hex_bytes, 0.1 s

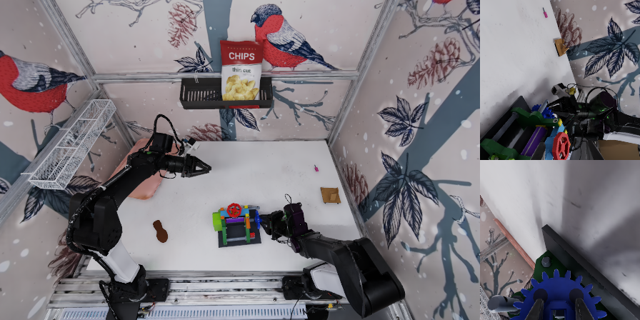R 85 829 371, -64 56 53, 7 73 -68, 21. L -134 637 488, 93 37 7, 37 -87 -32, 31. Camera 881, -1 77 64, 100 1 0

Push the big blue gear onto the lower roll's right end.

800800800800800800FFF800800800800800800AF9
